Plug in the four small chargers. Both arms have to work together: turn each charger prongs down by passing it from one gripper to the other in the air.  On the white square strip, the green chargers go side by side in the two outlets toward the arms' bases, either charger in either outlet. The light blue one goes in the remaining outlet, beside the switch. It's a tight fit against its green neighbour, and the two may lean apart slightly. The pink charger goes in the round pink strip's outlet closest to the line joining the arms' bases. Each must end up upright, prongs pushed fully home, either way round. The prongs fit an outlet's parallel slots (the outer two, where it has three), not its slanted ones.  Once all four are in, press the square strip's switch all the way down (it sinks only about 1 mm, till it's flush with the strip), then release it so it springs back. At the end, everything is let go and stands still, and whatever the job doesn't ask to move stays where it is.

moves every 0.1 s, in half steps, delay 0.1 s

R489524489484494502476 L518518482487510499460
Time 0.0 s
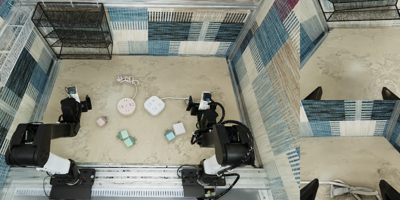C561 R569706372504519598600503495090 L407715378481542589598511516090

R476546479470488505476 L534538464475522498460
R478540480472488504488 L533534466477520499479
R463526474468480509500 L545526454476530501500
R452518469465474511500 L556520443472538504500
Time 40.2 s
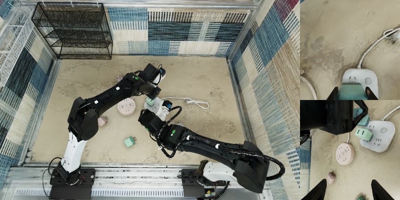C561 R501696341471560575574563478066 L512708380536586536572500430039

R495486511509506504500 L501508503
R497490507506504502500 L501508503
R498496504 L501508503
L501508503
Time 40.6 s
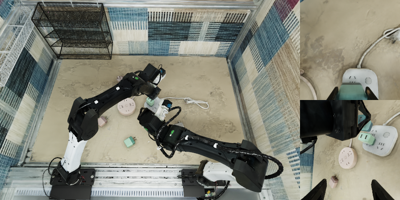C561 R500694343473556578573565478066 L512708379536586536572500430039

L501508503
L501508503
L502508501
L502506501
hold
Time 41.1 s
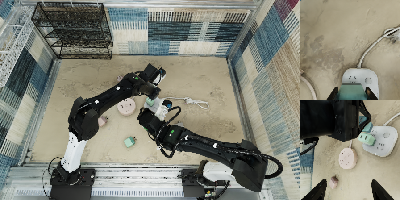C561 R500694343473556578572565478066 L512709379535586536572500430039

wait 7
L510498498500504496490
L515496495497506492490
L510504498497504497490
L503512499497502501490
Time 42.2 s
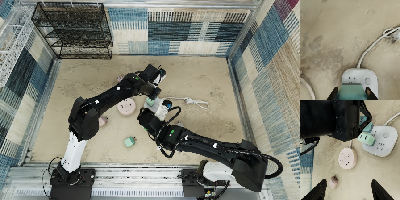C561 R500694343473556578573565478066 L513709379536586535571499430039

L501516503
L499518502498502504490
L500518500
L499518502498502504490
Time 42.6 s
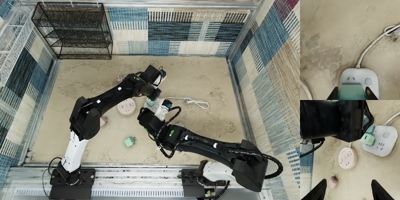C561 R500694343473556578573565478066 L513712379535587534571499429039

L500518500
L500522500497502503490
L500522500
L500520500497502503490
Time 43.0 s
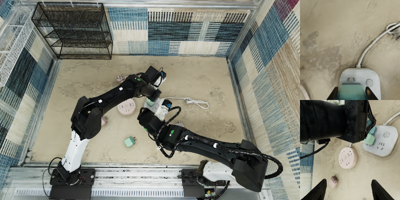C561 R500694343473556578573565478066 L513715379534588532571499429039

L500518500
L498516499498502504490
L498516499
L498520499497500503490
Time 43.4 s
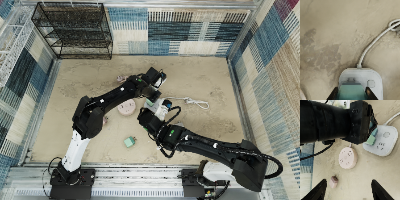C561 R500694343473556578573565478066 L512717379533589531571499429039

L498526499496500505490
L498532499496500505490
L495528496496502505490
L492528492495502507490
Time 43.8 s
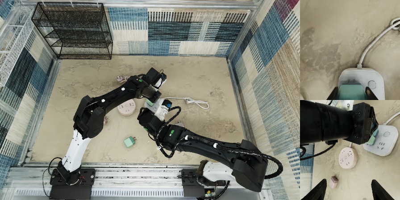C561 R500694343473556578573565478066 L513719379532589531571499429039

L488538488494502508490
L483546484492502510490
L479554478490502513490
L476562475489502515490
L471568471487502516490
L467576465486502518490
L464584461483502521490
L459592457481502525490
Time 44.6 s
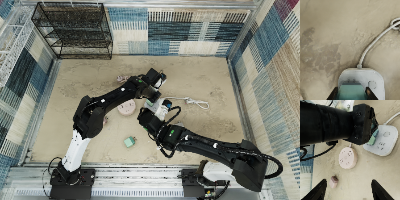C561 R500694343473556578573565478066 L513719379533589531571499429039

L455600453480502526490
L449608451477502529490
L447624450476502531490
L447622450476500531490
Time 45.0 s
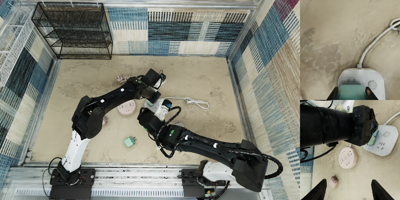C561 R500694343473556578573565478066 L512719379534588532571499429039

L445638449474500532490
L445638449473500534490
L445636449473500534490
L445636449473500534490
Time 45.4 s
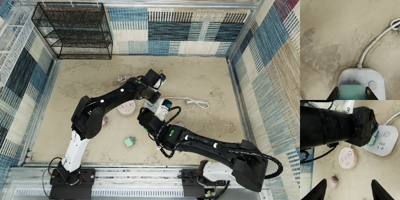C561 R500694343473556578573565478066 L512719379534588533571499429039

L443636448473500534490
L445634449473500534490
L445632449473500534490
L445630449473500534490
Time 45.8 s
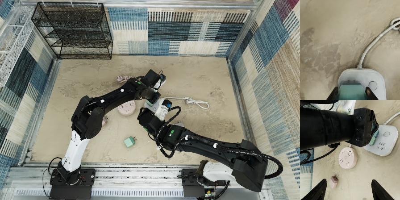C561 R500694343473556578573565478066 L512720379534588533571499429039

L445628449473500534490
L445628449473500534490
L443628448473500534490
L443628448473500534490
L443628448473500534490
L443628448473500534490
L500500500500500500490
hold
L499502497
L500502496
L499502497499500502515
L499500497499500502514
L495498491497500503513
